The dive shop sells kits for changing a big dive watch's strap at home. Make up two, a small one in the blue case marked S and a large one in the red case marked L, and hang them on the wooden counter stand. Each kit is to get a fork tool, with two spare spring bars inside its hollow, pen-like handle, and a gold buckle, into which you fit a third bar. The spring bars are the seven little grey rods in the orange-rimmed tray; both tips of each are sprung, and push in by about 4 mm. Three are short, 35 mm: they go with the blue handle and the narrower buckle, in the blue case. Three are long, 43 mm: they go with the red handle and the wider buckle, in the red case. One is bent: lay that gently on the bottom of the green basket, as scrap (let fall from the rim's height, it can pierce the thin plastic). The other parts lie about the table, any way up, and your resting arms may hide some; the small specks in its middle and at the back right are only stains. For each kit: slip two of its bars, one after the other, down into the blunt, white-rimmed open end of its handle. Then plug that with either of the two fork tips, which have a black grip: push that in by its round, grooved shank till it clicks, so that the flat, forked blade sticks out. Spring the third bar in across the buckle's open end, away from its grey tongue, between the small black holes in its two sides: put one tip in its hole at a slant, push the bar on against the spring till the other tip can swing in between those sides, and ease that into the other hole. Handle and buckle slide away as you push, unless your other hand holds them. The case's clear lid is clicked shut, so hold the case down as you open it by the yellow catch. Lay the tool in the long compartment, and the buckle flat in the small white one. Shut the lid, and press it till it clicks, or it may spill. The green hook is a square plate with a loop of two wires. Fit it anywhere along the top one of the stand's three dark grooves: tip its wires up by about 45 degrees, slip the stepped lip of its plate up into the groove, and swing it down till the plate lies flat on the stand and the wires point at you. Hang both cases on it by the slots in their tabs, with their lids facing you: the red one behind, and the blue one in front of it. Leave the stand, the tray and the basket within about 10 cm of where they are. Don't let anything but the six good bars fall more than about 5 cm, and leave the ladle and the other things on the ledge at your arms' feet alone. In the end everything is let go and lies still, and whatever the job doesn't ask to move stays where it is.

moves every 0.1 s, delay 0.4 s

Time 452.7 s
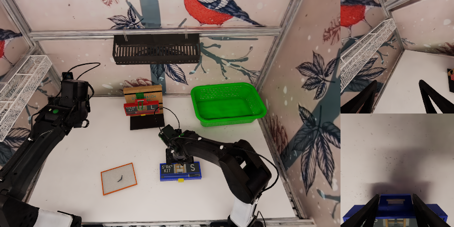C550 R506706353500596529600499504064 L399636378440543568580535549083

R458446544537500507490
R458449542537500507490
R459452541536500508490
R459454540536500508490
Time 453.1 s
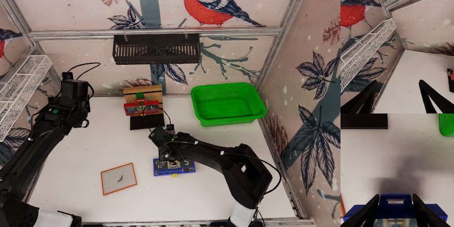C550 R498699358500588548600495508064 L399636378440543568580535549083

R460453539537501509490
R461453540538501509490
R462453540538501509490
R463451542539501509490
